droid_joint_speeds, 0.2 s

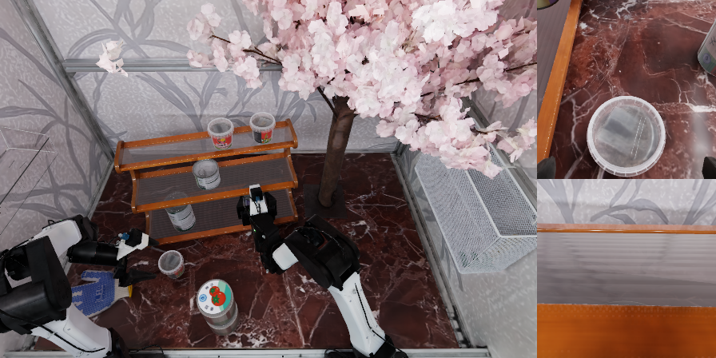R joints 41 129 58 69 29 0, 465 -11 103, 98 20 -3, 20 -98 1, 75. L joints 24 97 55 -68 54 115, 252 266 96, 13 -83 -55, -99 -16 0, 93. Camera -112 -58 887, 63 0 -77, -1 -100 0

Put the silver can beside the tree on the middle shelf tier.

[0.02, -0.22, -0.39, 0.16, -0.02, 0.01, 0.25, 0.00, 0.00, 0.00, 0.00, 0.00, 0.00, 0.00]
